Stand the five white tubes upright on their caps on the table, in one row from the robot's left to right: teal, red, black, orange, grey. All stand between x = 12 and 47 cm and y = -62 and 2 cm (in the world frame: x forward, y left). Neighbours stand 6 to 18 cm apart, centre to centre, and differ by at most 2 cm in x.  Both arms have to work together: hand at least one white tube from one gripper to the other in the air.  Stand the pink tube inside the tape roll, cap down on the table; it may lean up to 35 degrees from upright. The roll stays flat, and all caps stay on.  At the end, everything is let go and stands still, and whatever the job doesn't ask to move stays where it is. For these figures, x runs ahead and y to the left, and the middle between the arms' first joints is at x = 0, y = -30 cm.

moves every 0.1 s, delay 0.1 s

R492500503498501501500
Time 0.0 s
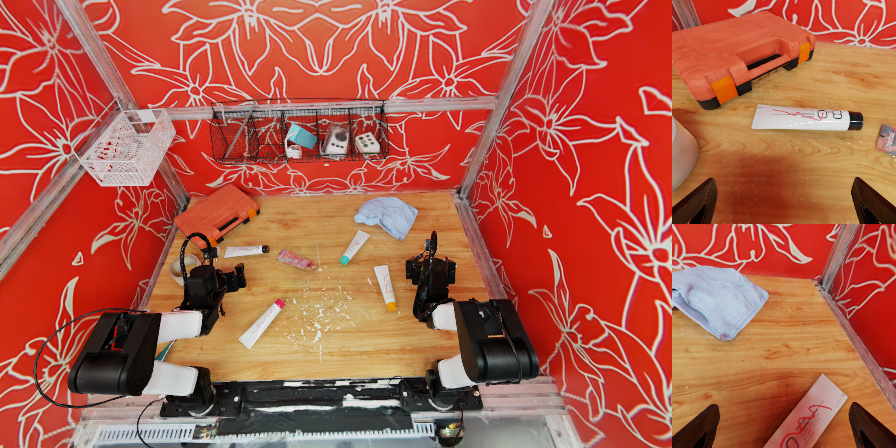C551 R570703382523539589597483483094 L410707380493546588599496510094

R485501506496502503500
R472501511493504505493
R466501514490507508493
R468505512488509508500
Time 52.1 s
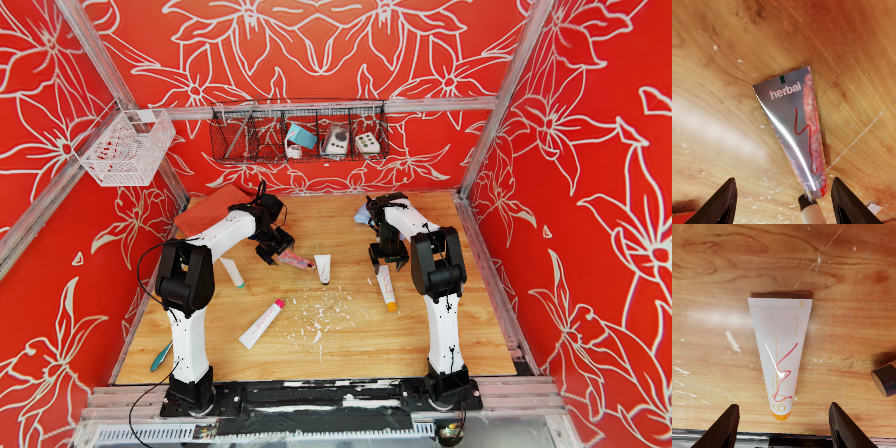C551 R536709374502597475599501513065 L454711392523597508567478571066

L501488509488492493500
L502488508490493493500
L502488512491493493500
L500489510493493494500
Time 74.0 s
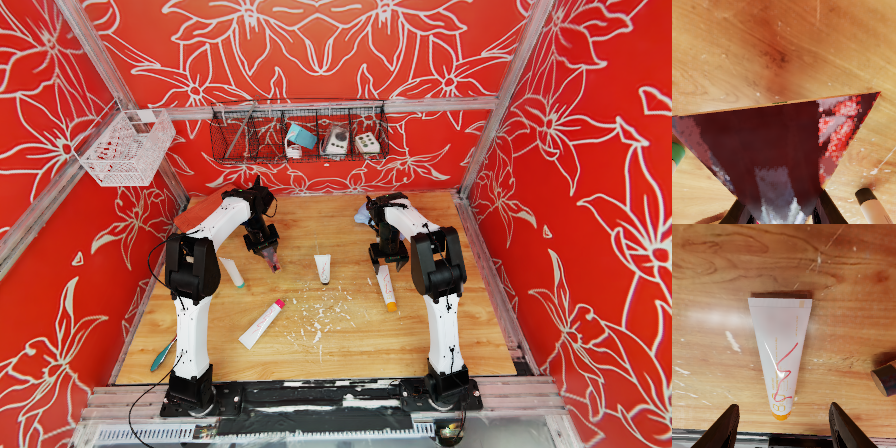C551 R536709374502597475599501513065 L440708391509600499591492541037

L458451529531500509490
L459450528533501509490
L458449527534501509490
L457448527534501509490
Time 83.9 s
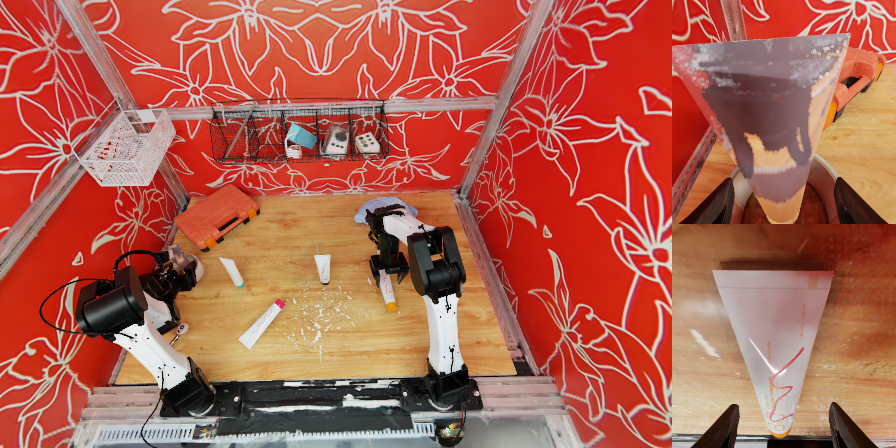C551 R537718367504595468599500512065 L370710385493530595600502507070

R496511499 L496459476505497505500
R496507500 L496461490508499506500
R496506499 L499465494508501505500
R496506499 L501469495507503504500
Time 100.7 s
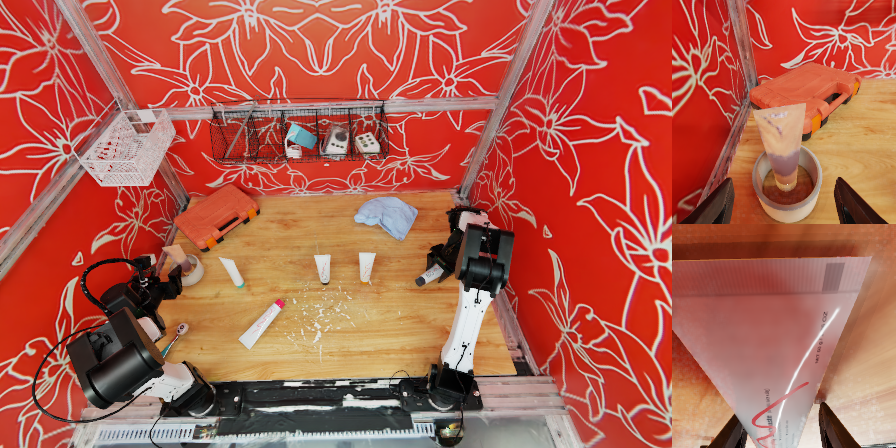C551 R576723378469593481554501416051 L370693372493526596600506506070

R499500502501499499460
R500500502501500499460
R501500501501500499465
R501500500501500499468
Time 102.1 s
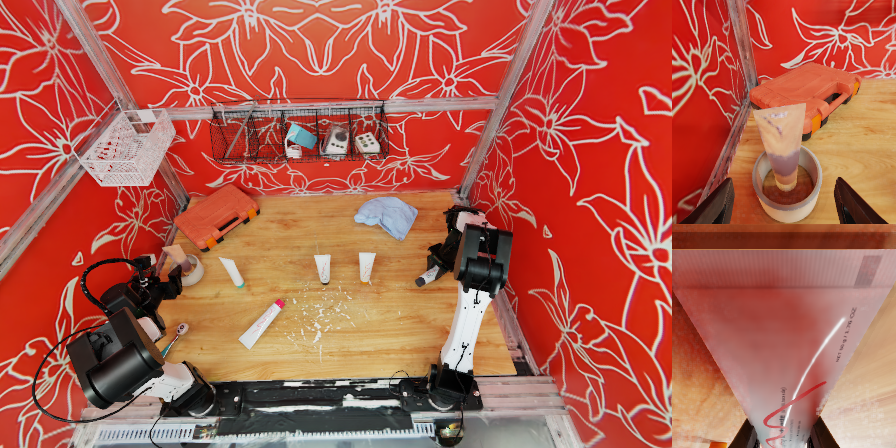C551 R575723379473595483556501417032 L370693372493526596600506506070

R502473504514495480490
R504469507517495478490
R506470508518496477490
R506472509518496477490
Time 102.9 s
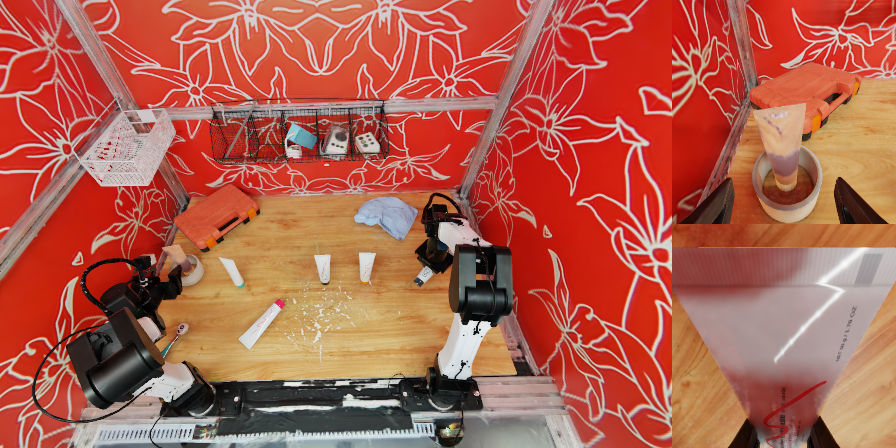C551 R571712378510599508568500427032 L370693372493526596600506506070

R507471511521497476490
R507471512521497476490
R506470513522498476490
R505469513523498476490
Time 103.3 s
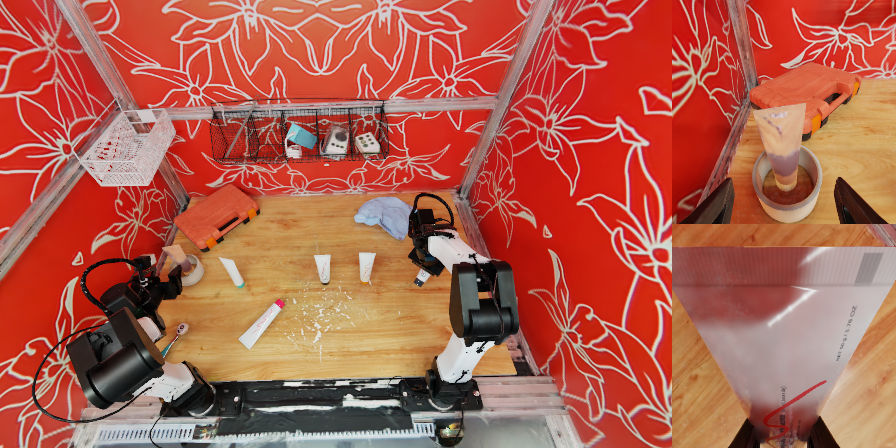C551 R569707377528593525573496432032 L370693372493526596600506506070

R505469512523498477490
R505467513524498477490
R504467513525498477490
R502466513526497477490
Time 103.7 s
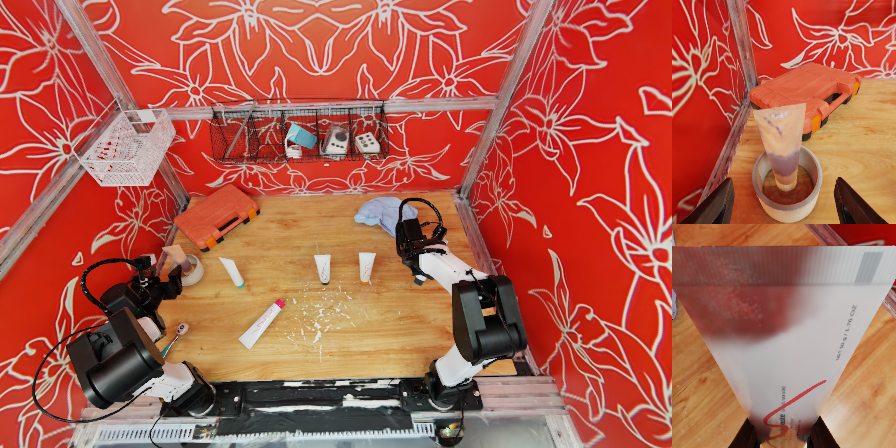C551 R567704377543580542576492436032 L370693372493526596600506506070

R500466512526497478490
R499465512527497479490
R497465512528497480490
R495467511529496482490
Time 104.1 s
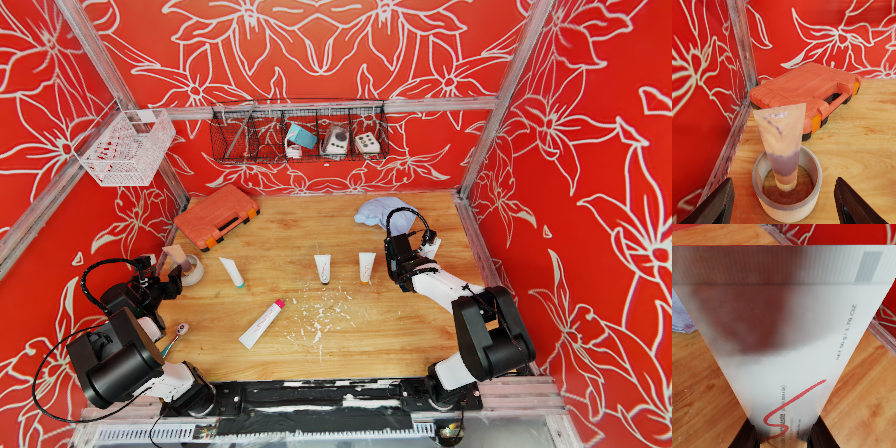C551 R564701377552562559580488441032 L370693372493526596600506506070

R493470511529496485490
R491471511529496488490
R489475511528496493490
R488482510526495497490
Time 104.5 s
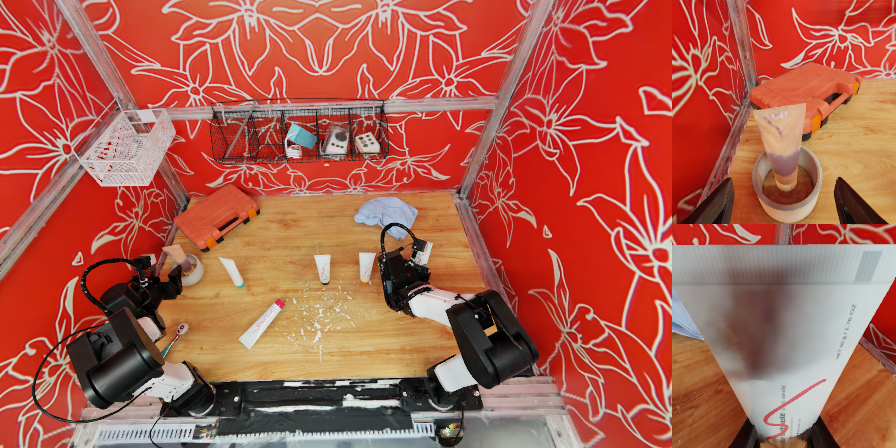C551 R561701376553542574584487447032 L370693372493526596600506506070

R489491509521496501490
R491496509518496504490
R493494510516497506490
R494495510514498507490
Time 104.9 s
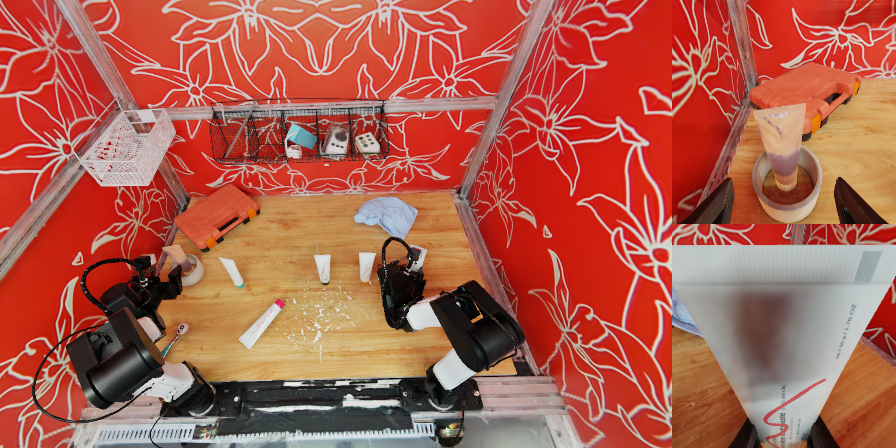C551 R558705376548531582587492452032 L370693372493526596600506506070

R495496510511498506490
R495498509510499505490
R497497507508499504490
R498497506507500503490
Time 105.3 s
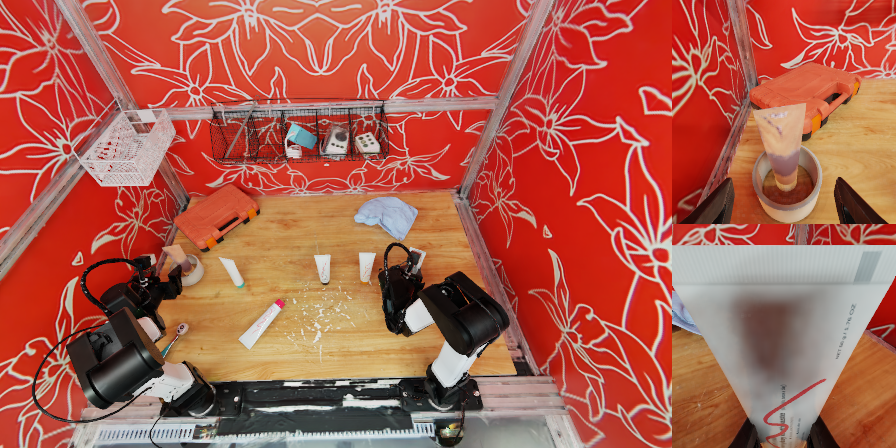C551 R557707376546529584588496453032 L370693372493526596600506506070

R498496507507500503490
R498498506506500503490
R498499505505500502490
R499499505505500502490
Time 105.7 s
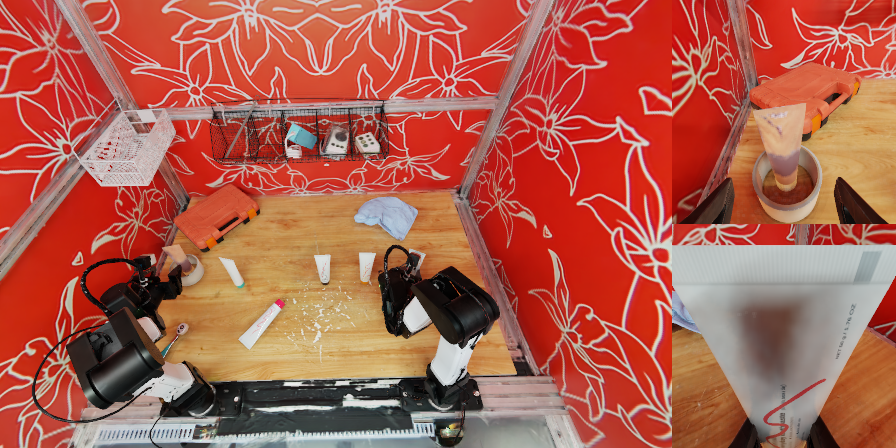C551 R557709377546528584588498453032 L370693372493526596600506506070

R499501504504500501490
R499502503503500501490
R500503502
R500504501
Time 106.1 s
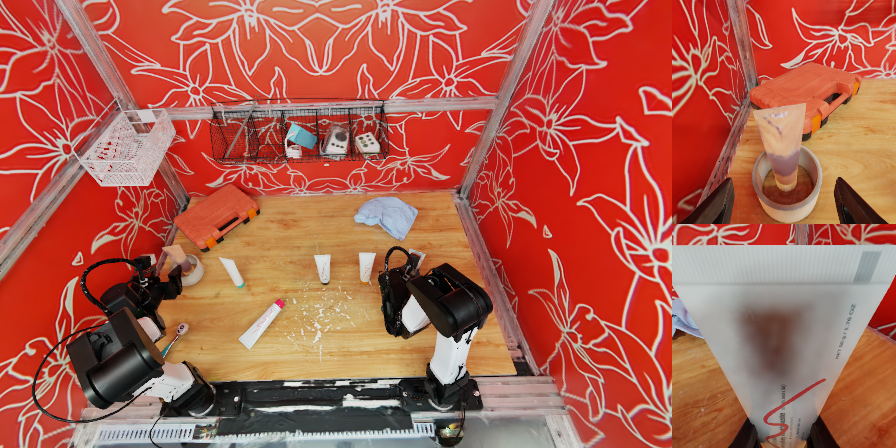C551 R557709378546525585588501452032 L370693372493526596600506506070

R500504501
R500504501
R500504501
R500504501
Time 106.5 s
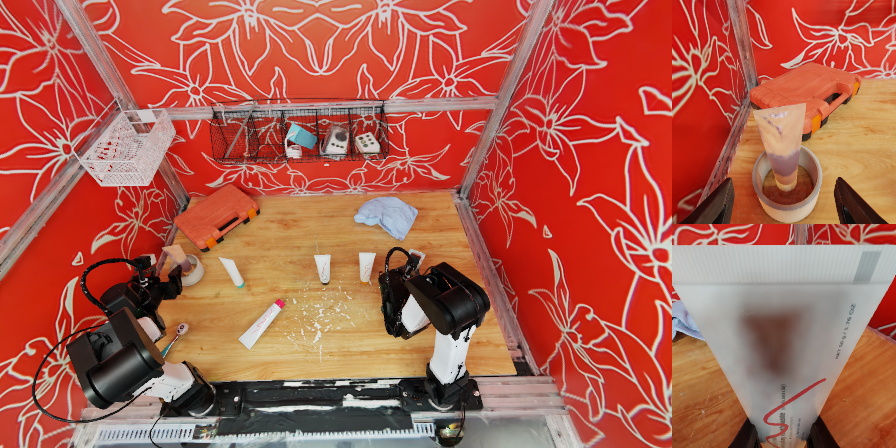C551 R557709378546524585588502452032 L370693372493526596600506506070

R500504500
R500504500
R500504500
R500504500
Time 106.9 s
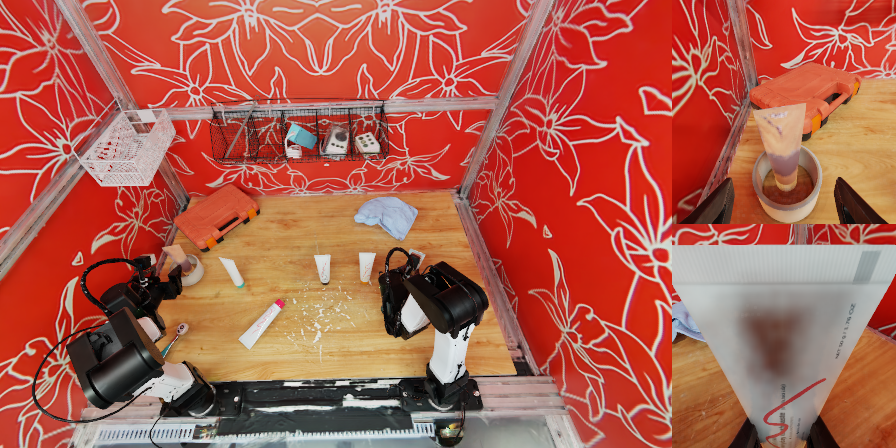C551 R557709378546524585588502452032 L370693372493526596600506506070

R500504499
R500502500499500500535
R500500500500500500535
R500499501500500500529
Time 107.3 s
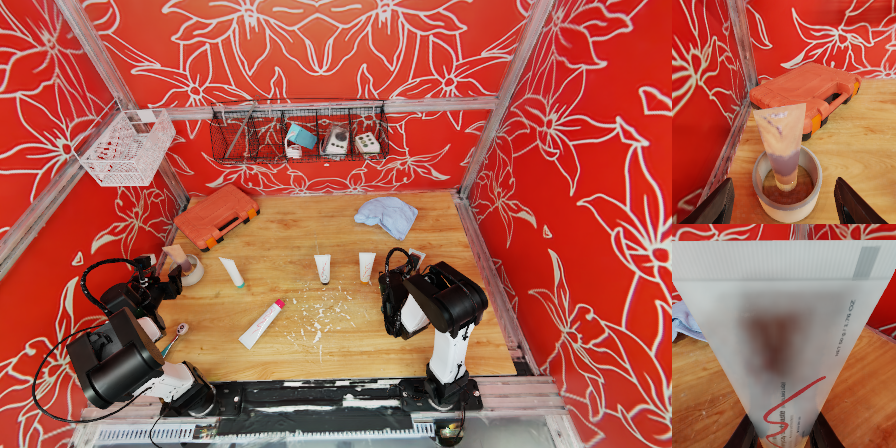C551 R557709378546525586588502453050 L370693372493526596600506506070

R500495501
R500493502
R501493502503501501500
R498491497501499500500
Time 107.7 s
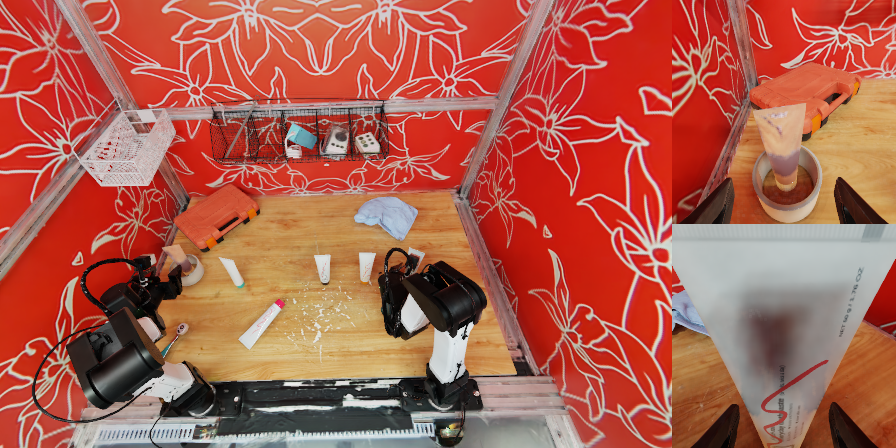C551 R556711378545526585588500453065 L370693372493526596600506506070

R495490493500497498500
R490489486496492494500
R485487483494488491500
R482489482492486488500
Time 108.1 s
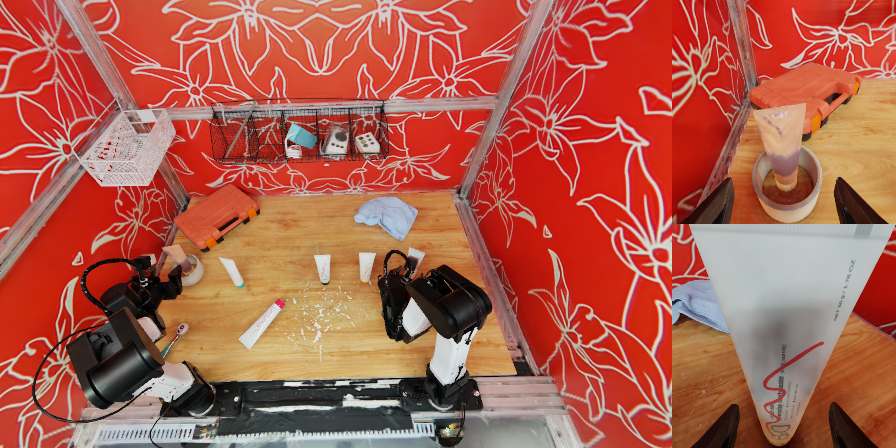C551 R555710375542528586590495458065 L370693372493526596600506506070

R480493482490484486500
R478497483489484484500
R478499484488483483500
R476499485488483483500
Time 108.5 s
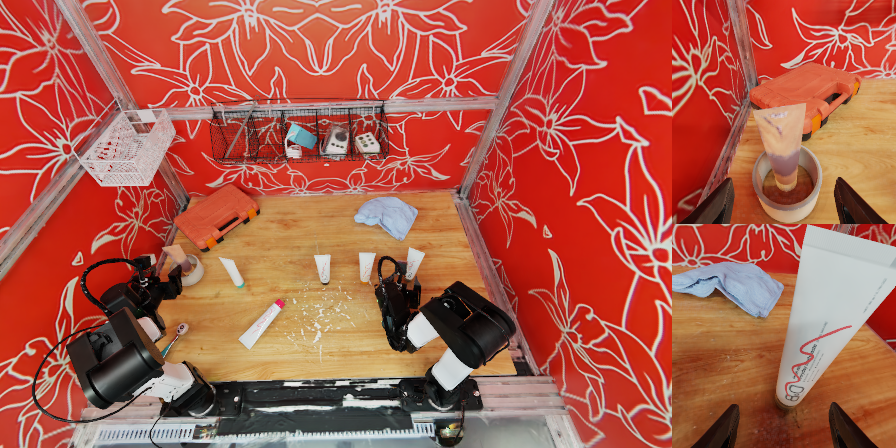C551 R548709369531532590595480475065 L370693372493526596600506506070

R476499485488483483500
R474499486488483483500
R473499487488483483500
R470497490489483484500
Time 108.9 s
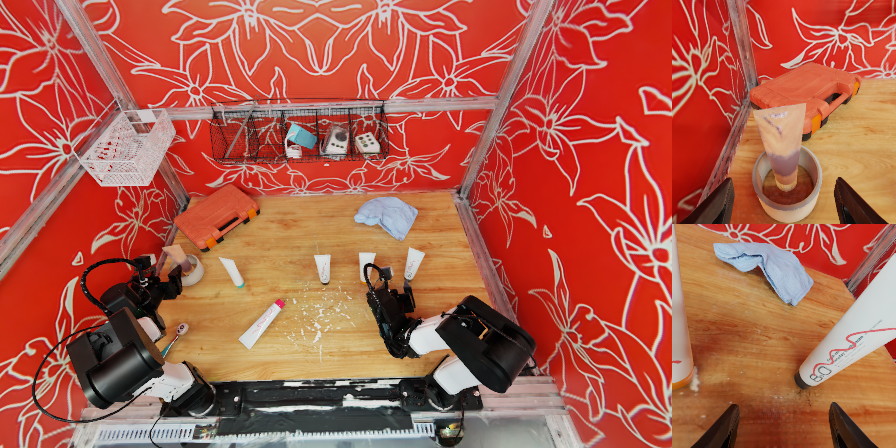C551 R541710363519539590593462497065 L370693372493526596600506506070

R468495491490482484500
R467494491490482484500
R467494491490482485500
R465492491491482485500
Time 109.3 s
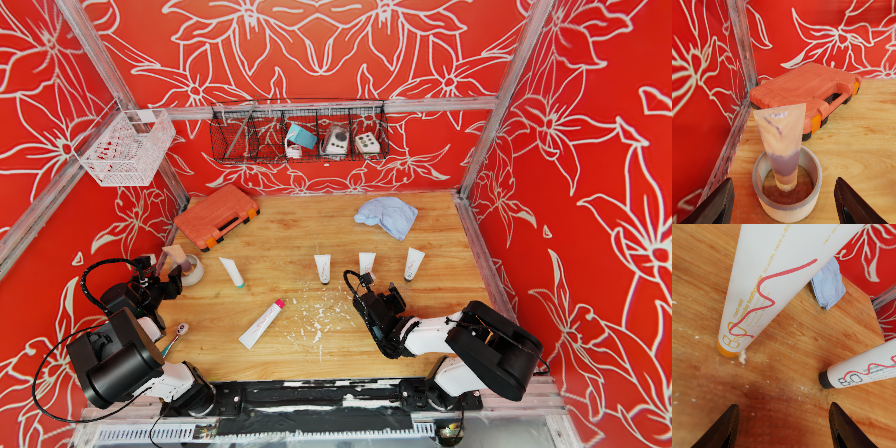C551 R531711360509548587584449519065 L370693372493526596600506506070

R464492491491481486500
R463492491491481486500
R463493491491481485500
R462495491491480484500
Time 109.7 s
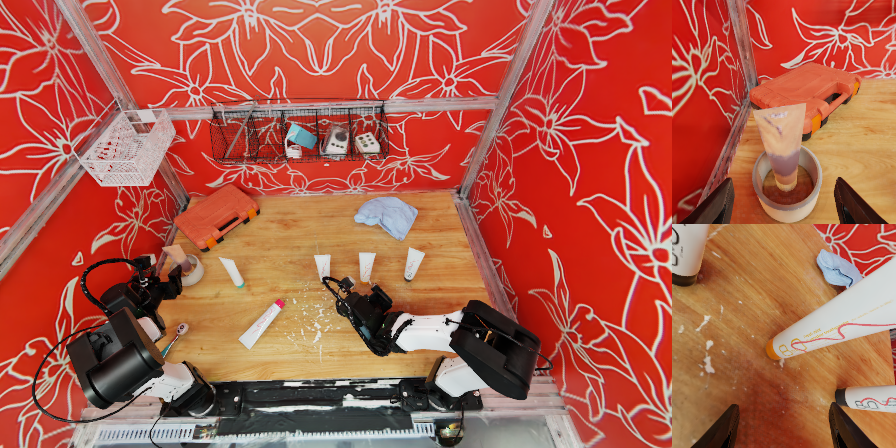C551 R517709356498557582568440543065 L370693372493526596600506506070

R461496490491480484500
R461495490491480485500
R460494490491479485500
R459493491491479486500
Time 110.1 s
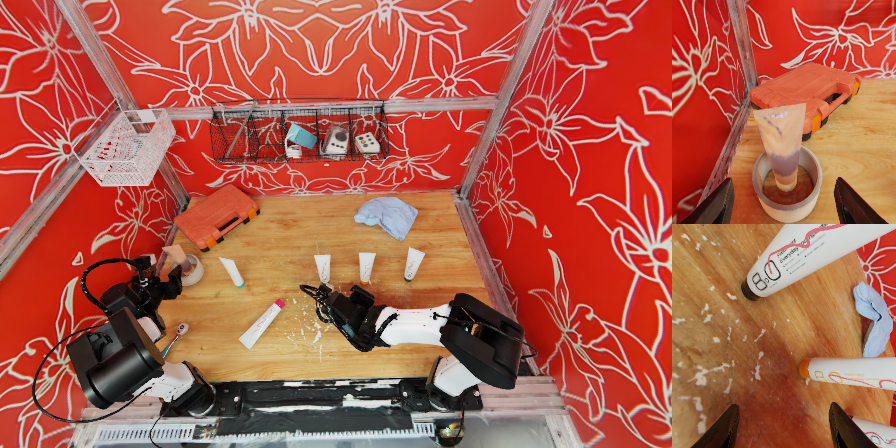C551 R505709353491565575547436561065 L370693372493526596600506506070

R459493490491479486500
R458494489491478486500
R459494488491477486500
R459494488492477486500
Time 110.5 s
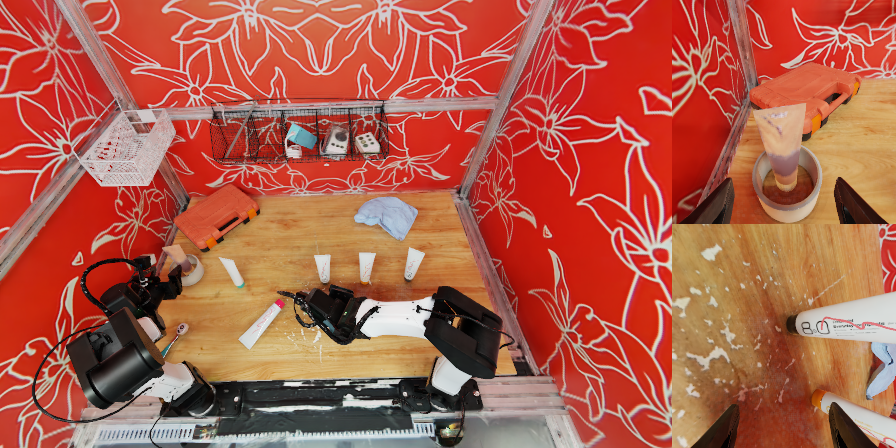C551 R491708351486574566524438575065 L370693372493526596600506506070

R459494488492477486500
R459493488492477486500
R459493488492476486500
R461494487492476486500
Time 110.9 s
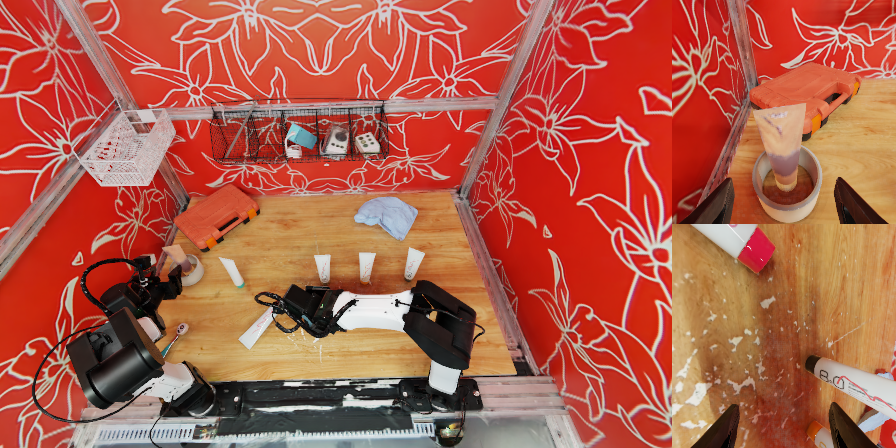C551 R479707348482580557503442581065 L370693372493526596600506506070

R462495486491476486500
R463495485491475486500
R464495484491475486500
R467496483491475486500
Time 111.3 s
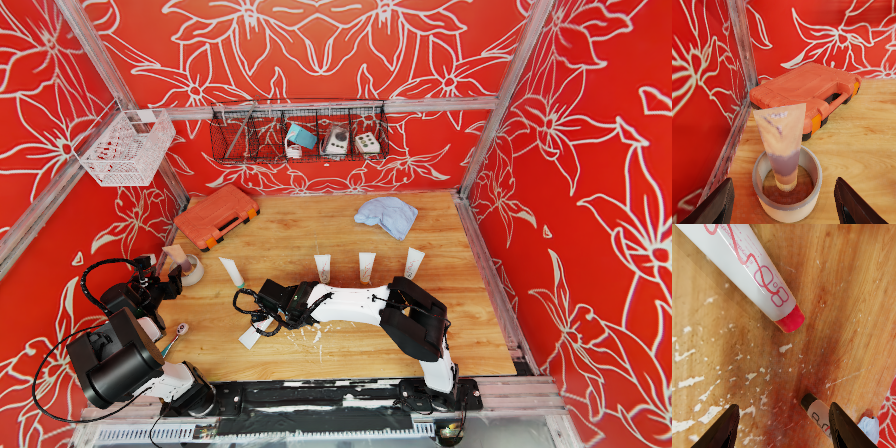C551 R465706346480586546477450583065 L370693372493526596600506506070

R468497482491475486500
R472499482491475486500
R476499483492476487500
R485499485493481489500
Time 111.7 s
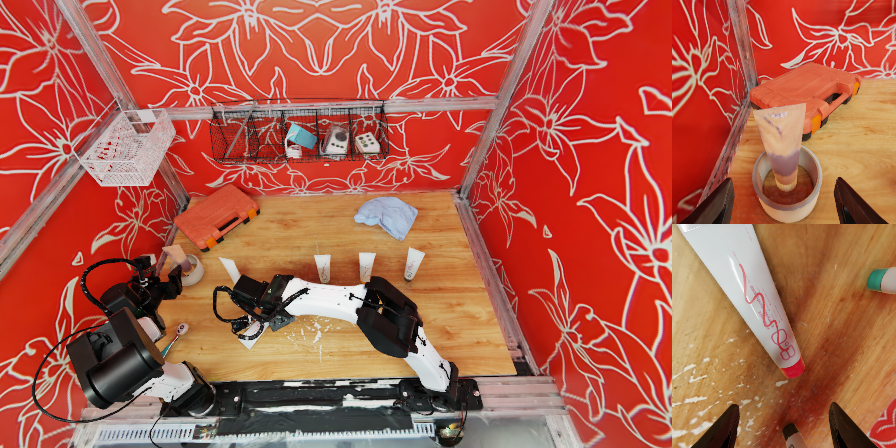C551 R453705343481591536454460579065 L370693372493526596600506506070

R489499486494482490500
R492500487494484491500
R491500489495485492500
R493500489495487493500
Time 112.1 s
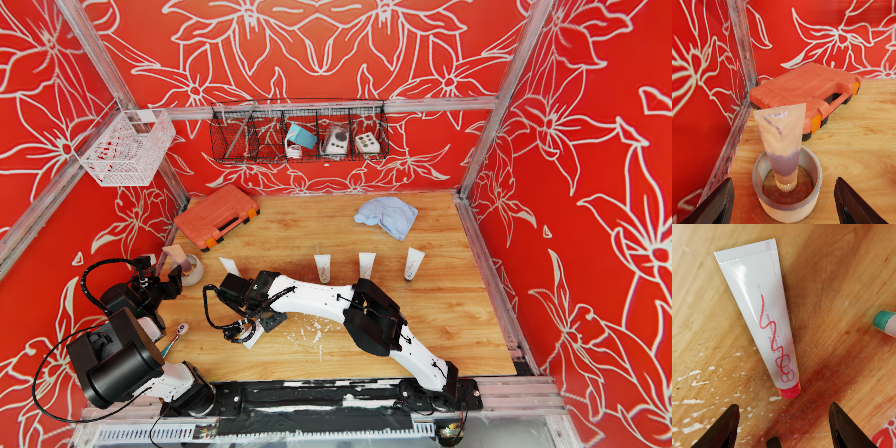C551 R447706341483595527438468571065 L370693372493526596600506506070

R496499490496490495500
R497499490496490494500
R496500491496489494500
R493500492496488494500
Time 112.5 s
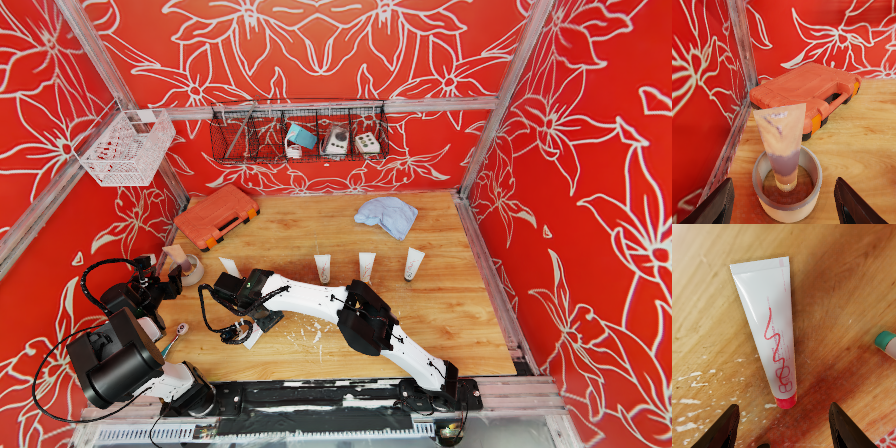C551 R445706340484596524431472567065 L370693372493526596600506506070

R498501492496490495500
R501502492496491495500
R502501492497491495500
R501499494498493497500
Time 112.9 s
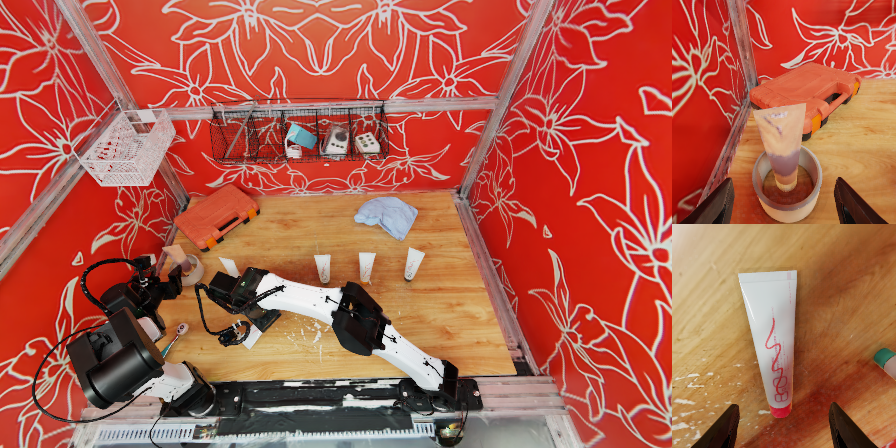C551 R443707339486597520425477562065 L370693372493526596600506506070

R501499495498495498500
R502499495498497498500
R502498496498498498500
R501498496
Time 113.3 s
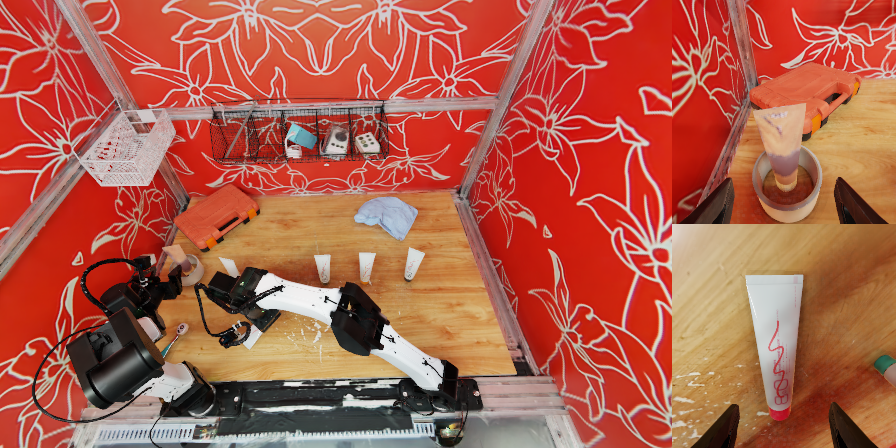C551 R443707339487597518423478560065 L370693372493526596600506506070

R501498497
R501499497
R501500498
hold
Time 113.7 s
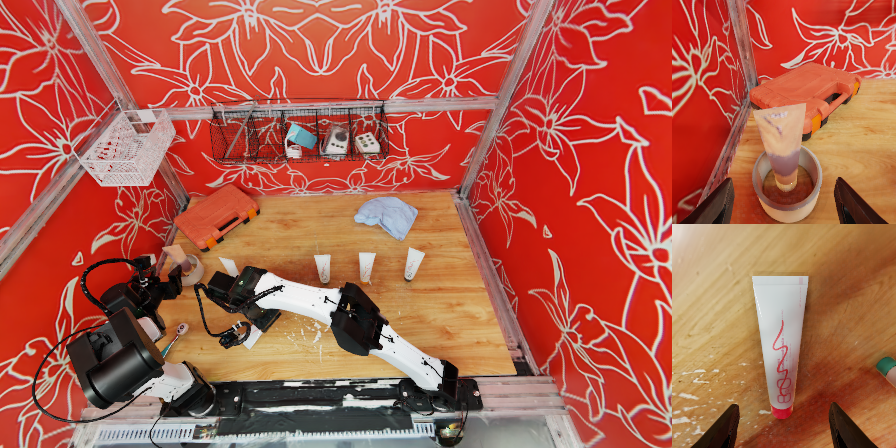C551 R444707338488598517422480559065 L370693372493526596600506506070

hold
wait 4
R498506503500500498500
R497510505499501496500
R498521507498501494500
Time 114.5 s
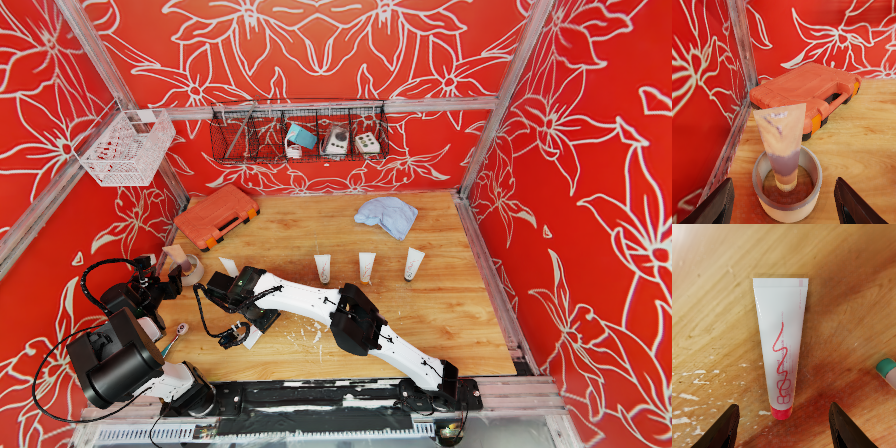C551 R442707338488598517422480559065 L370693372493526596600506506070

R503527506497502492500
R508528506497502492500
R508518505498502494500
R507512505499502496500
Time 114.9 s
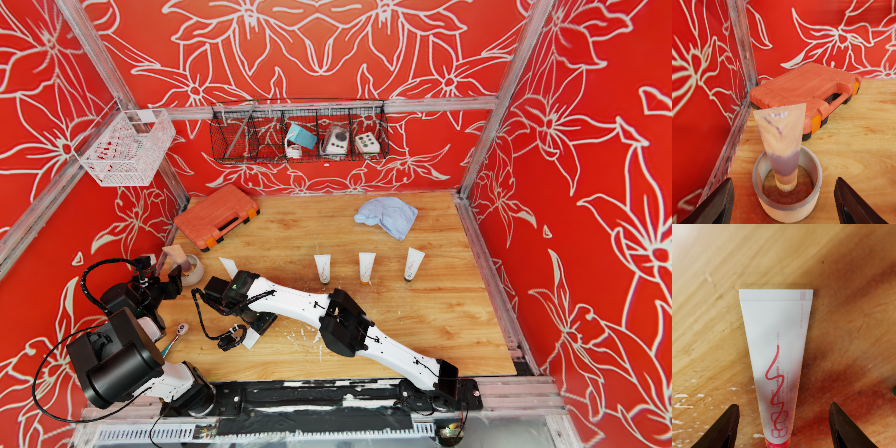C551 R441717339495599514420487559065 L370693372493526596600506506070

R504508506
R503509507
R503511507
R504514506
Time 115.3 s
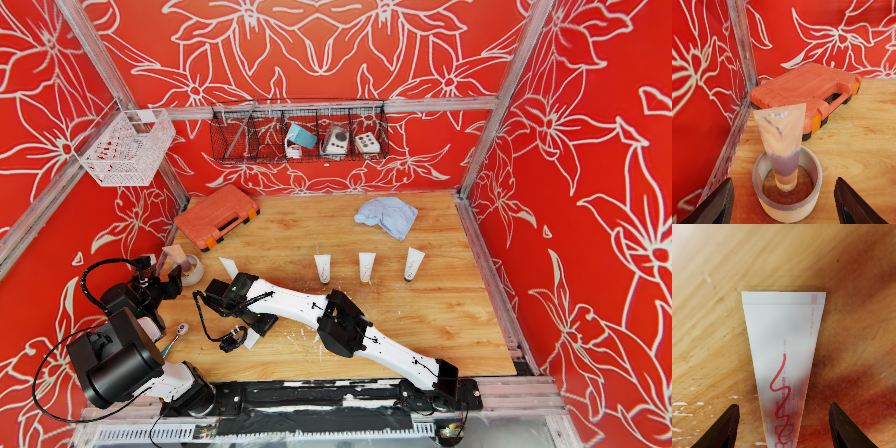C551 R441718339496599514420488559065 L370693372493526596600506506070

R504513506
R504512507
R502509508500501500500
R503510507
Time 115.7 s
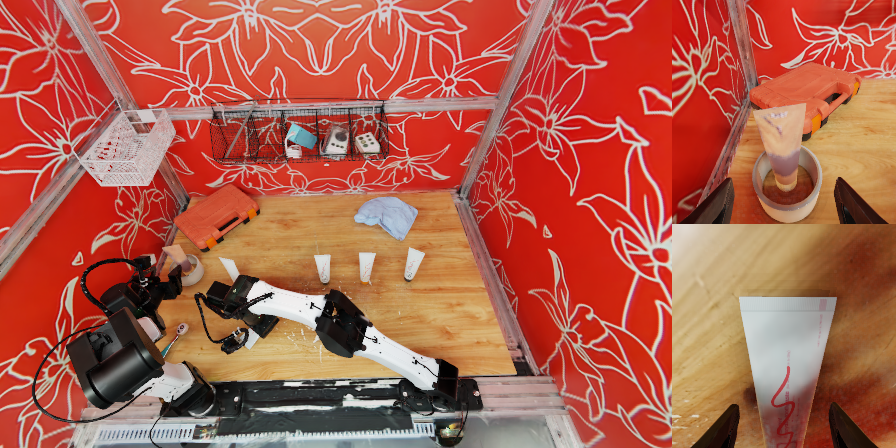C551 R441721339496599514420489559065 L370693372493526596600506506070

R503508507500502499485
R504508507499502499485
R505507507499502499492
R504503507
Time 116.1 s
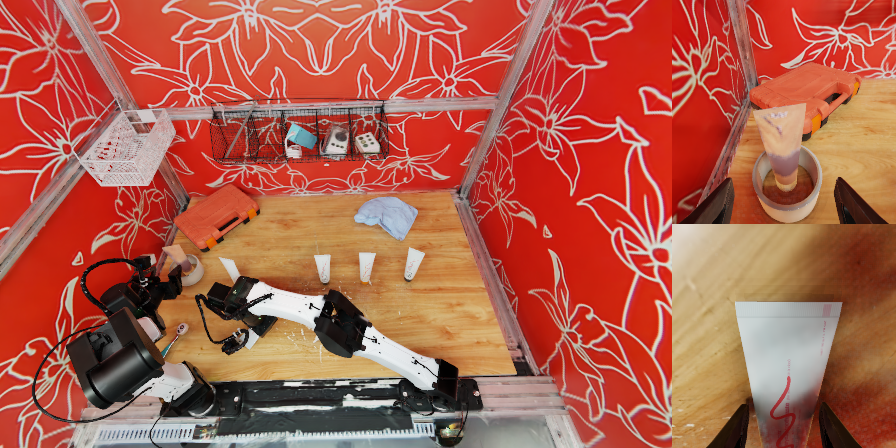C551 R441722339497599514420489559051 L370693372493526596600506506070

R504501507
R504501507
R503501506500501500460
R502501504500501500460
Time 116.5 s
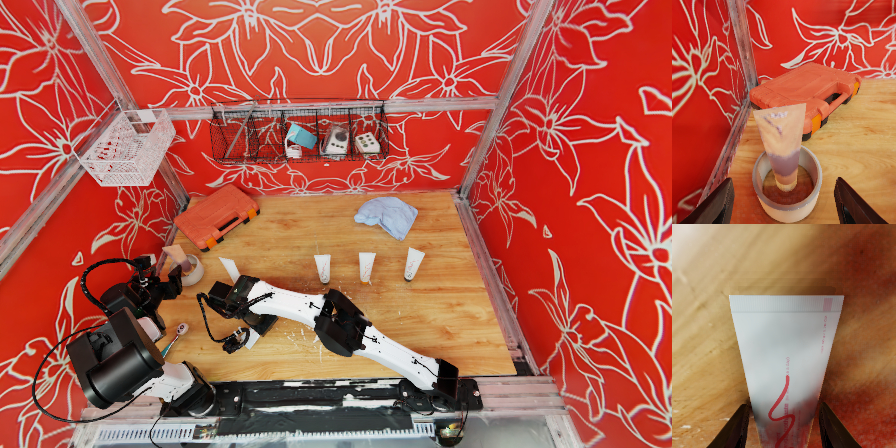C551 R442723340497599513421489560039 L370693372493526596600506506070

R501500501500500500462
R501500501500500499462
R501500501500500499462
hold
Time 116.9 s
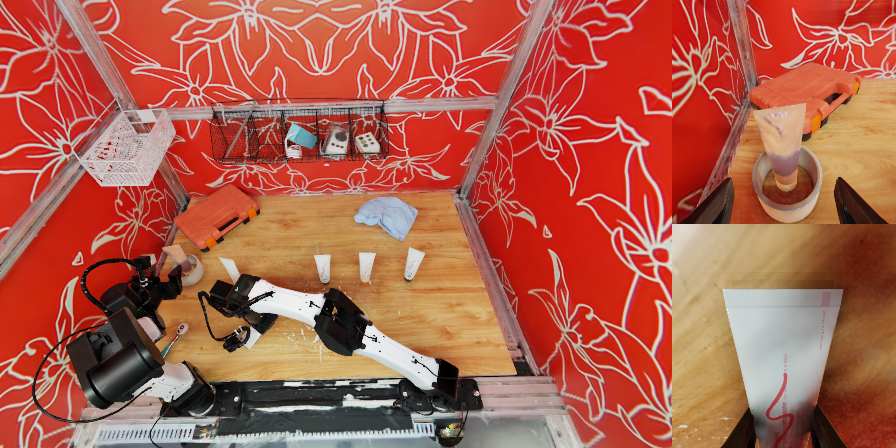C551 R442723340497599513421489560039 L370693372493526596600506506070

hold
hold
hold
hold
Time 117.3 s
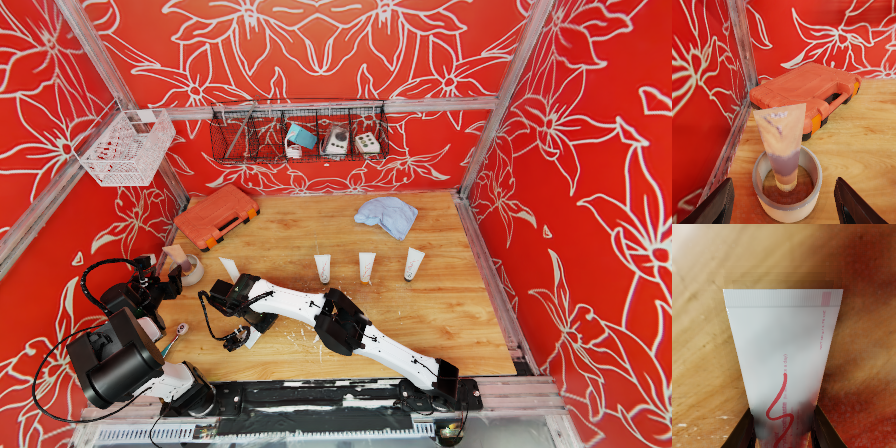C551 R442723340497599513421490560039 L370693372493526596600506506070

hold
hold
R501495500501501503490
R500491500501503506490
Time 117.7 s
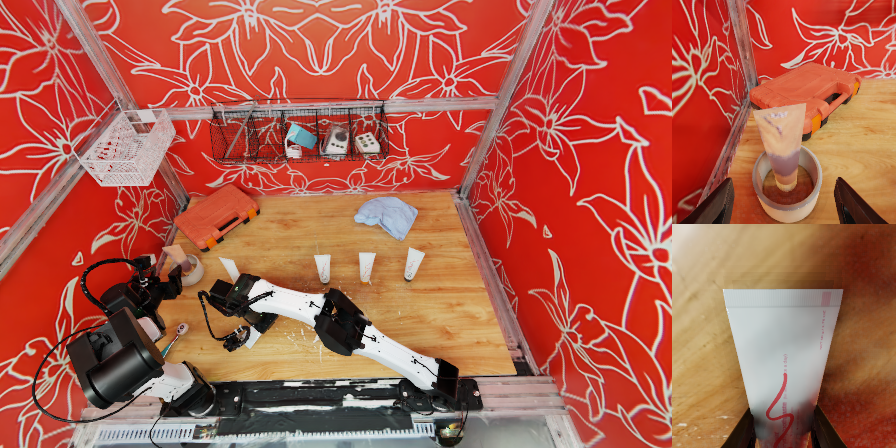C551 R442723340497599513421490560039 L370693372493526596600506506070

R500483503502506513490
R498475506503509519490
R496467509504511524490
R487460514505513530490
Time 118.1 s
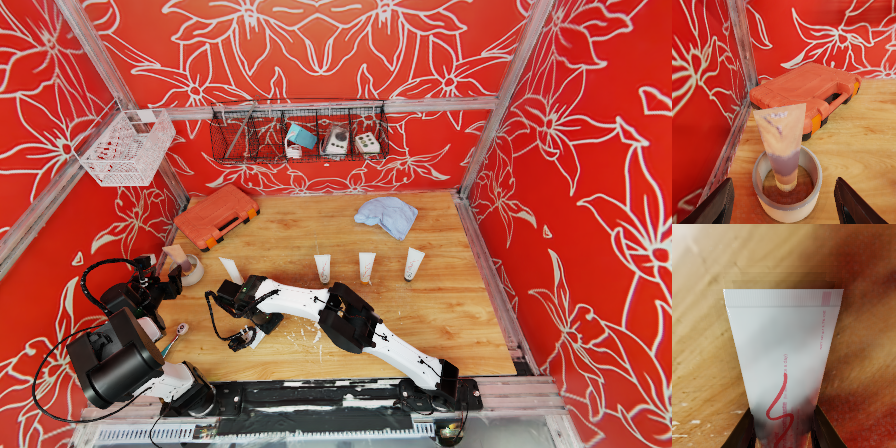C551 R446723340493599514424486563039 L370693372493526596600506506070

R479453517506513535490
R475448518507513537490
R474447519507513538490
R474447519507514538490
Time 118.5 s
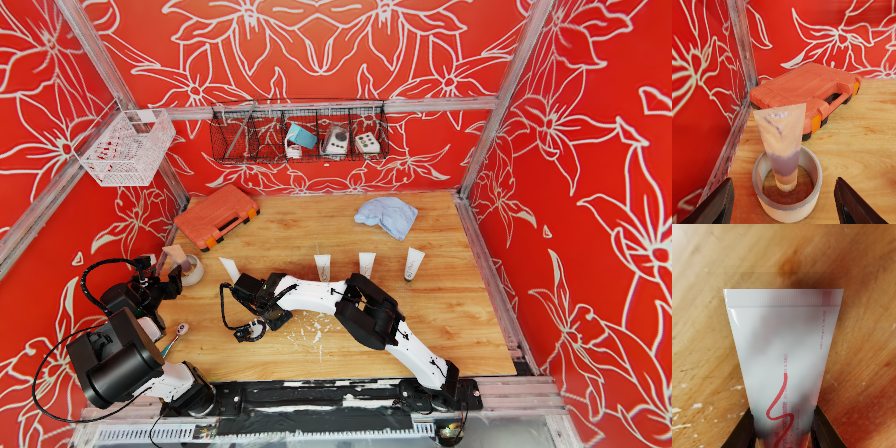C551 R448718343476595518436470571039 L370693372493526596600506506070

R476449519507514538490
R477448519507514538490
R478447520507514538490
R478444521507514539490
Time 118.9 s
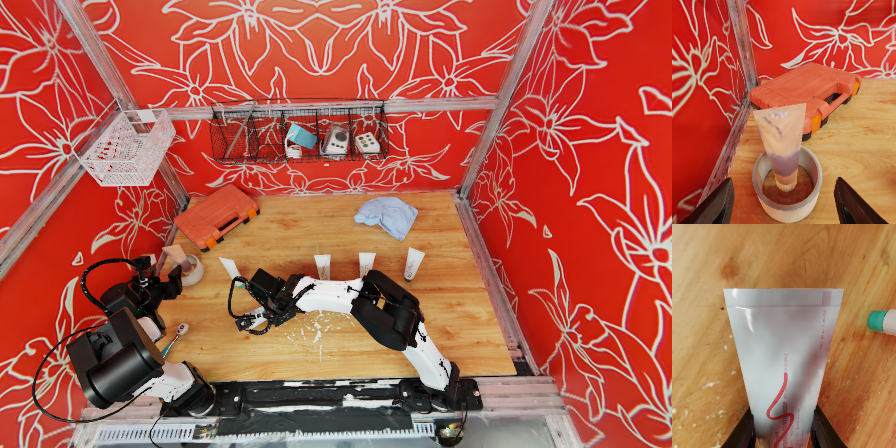C551 R448714347457587526455455577039 L370693372493526596600506506070

R479443522507514539490
R480442522507514540490
R481441522507514540490
R482440522507514540490
